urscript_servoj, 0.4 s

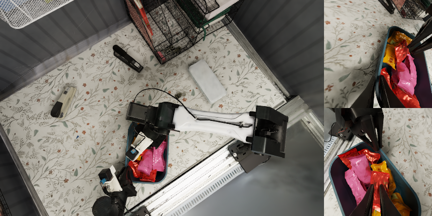R joints 44 114 86 -43 -36 -58, 238 74 99, -25 60 -76, 94 33 -5, 10. L joints -24 34 11 -19 10 -13, 197 184 68, 59 -47 -66, -35 -88 31, 9. Camera 231 -6 774, 13 -9 -99, -55 -84 0
servoj([0.7695, 1.9941, 1.4952, -0.7502, -0.6366, -1.0107]) # right
rq_move(225) # right
servoj([-0.4132, 0.6013, 0.1979, -0.3334, 0.1759, -0.2273]) # left
rq_move(229) # left

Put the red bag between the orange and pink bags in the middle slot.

servoj([0.7695, 1.9954, 1.4952, -0.7502, -0.6366, -1.0107]) # right
rq_move(240) # right
rq_move(239) # left
